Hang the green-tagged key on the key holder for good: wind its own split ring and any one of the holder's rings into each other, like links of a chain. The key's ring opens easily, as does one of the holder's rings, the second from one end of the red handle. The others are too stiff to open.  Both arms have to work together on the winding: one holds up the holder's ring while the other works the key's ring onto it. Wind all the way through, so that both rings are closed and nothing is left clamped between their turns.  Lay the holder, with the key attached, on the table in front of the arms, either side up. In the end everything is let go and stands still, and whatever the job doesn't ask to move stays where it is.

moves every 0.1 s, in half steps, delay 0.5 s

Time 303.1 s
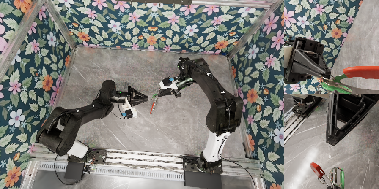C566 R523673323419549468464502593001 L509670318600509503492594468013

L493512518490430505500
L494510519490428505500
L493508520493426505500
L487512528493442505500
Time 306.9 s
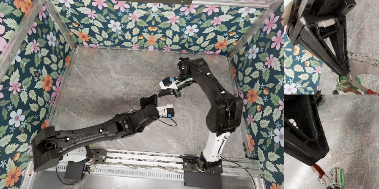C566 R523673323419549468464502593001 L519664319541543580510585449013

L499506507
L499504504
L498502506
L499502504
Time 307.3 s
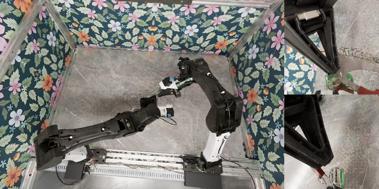C566 R523673323419549468464502593001 L518668320539547580508584447013

L499502504
L499502504
hold
hold
hold
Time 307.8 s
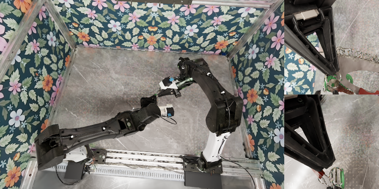C566 R523673323419549468464502593001 L518668320539547579507584446013

hold
hold
hold
L500502503
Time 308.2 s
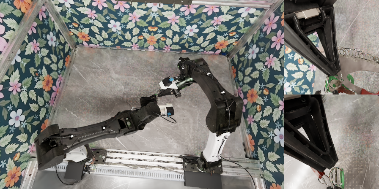C566 R523673323419549468464502593001 L518669321539548579508584446013

L503502505
L505504507500500500495
L506502508501500498495
L505500507
L505498507
L506496505
L506496505
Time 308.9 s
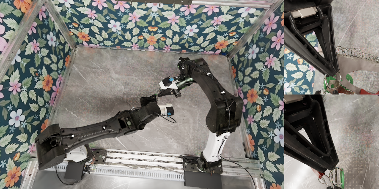C566 R523673323419549468464502593001 L518669321538548579506584446010

L505494504
L505494504
L505494504
L505494504
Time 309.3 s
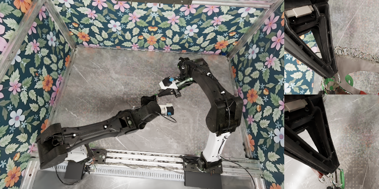C566 R523673323419549468464502593001 L519670322538549579505584445007

L504496501
hold
hold
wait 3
L498500499500500500495
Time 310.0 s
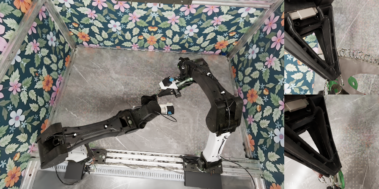C566 R523673323419549468464502593001 L519670322539548579507584446007

L500500500500500500495
hold
hold
hold
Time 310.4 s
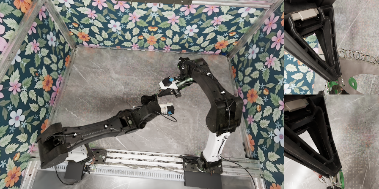C566 R523673323419549468464502593001 L519670322539548579507584446007

hold
L497502500499500502508
hold
hold
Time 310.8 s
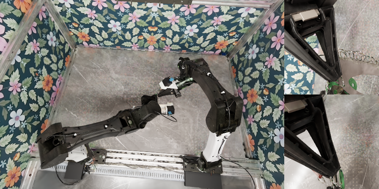C566 R523673323419549468464501593001 L519669322539547579507584446003

hold
L497500497507506501500
L497498495516512500500
L495498493525520498500
L493498489531526497500
L493496489531532497500
L496496489529538496500
L498498490528542495500
L499498489526546494500
L499498489524550494500
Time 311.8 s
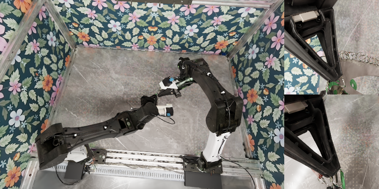C566 R523673323419549467463501593001 L519669322545539581506589454003

L499500489521550494500
L498500487518552494500
L498500487515552495500
L499502486514552493500
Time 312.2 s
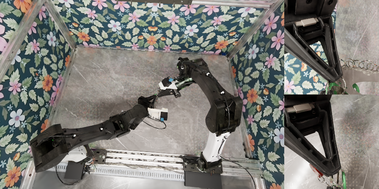C566 R523673323419549467463501593001 L519669322561526575502594466003

R504504501 L500506487511550493500
R504506501 L500508487508536496500
R503506500 L499508486504522498500
R504506498 L499508486503512500500
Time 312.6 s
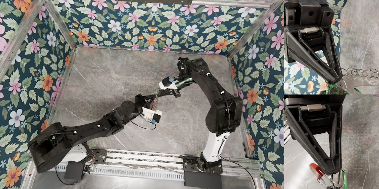C566 R522673323418548467463501593001 L518669322578517560499596473003

R503506500 L498508490502508501500
R502506501 L498508490
R502506501 L496510492
R502506504 L498510493
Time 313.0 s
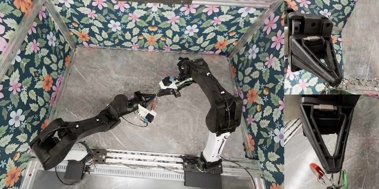C566 R523672323418547467464501593001 L518668322588513545498597477003

R502506504 L498508493
R503504505 L500508494
R503504505 L498508496
R503504505 L500506497
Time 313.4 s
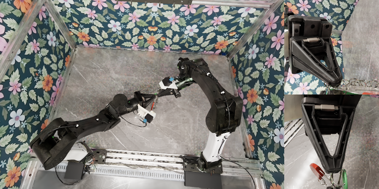C566 R523672322418547467463502593001 L518668322589512543497598478003

R503502505 L500506497
R503502505 L500506497
R503502505 L500506497
R503502505 L500506497
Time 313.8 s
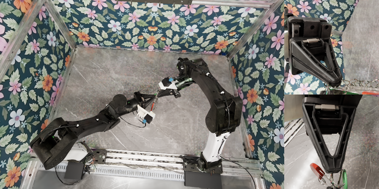C566 R522673322419548466463503593001 L518669321590512543497598479003

R503502505 L500504497
R503502505 L501504498
R503502505 L500504500
R503502505 L500504500
R502500504 L501504498
R502500504 L501504498
R502500504
R502500504
R502500504
R502500504
hold
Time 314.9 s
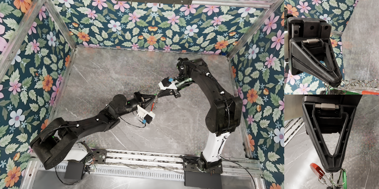C566 R523673322420549466463502593001 L518669321590512542497598478003

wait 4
L500502500498500499514
L502504501498500499509
R497496497 L493500499
R478492479492494504500 L487486502
R472492471490492505500 L479480506497508497500
R478494476490494505500 L473468511491520498500
R489494482490498502500 L471458515488532495500
R496494489492500504500 L481452510485540496500
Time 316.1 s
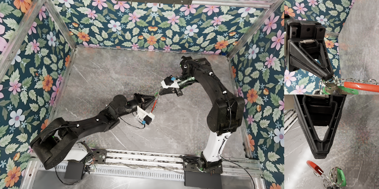C566 R527674327419551473467498594001 L518672320590515540495597476013

R498496493493502505500 L488452505484546494500
R498498496 L490462502484546497500
L494478500487538500500
L497486500486536501500
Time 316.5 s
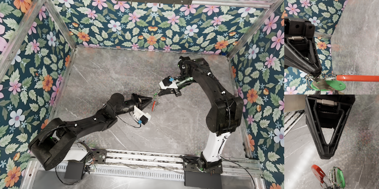C566 R524674324420551469463499593001 L513674321592521533490595469013

L499486504486538501500
L500484513492532501500
L500484516489532501500
L501488511487536502500
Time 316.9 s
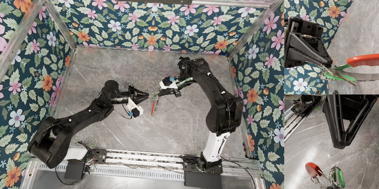C566 R523673324419549468464501593001 L510669323597521512485591462013

L502490510489530501500
L499492504494520500500
L497498495497510500500
L497494500
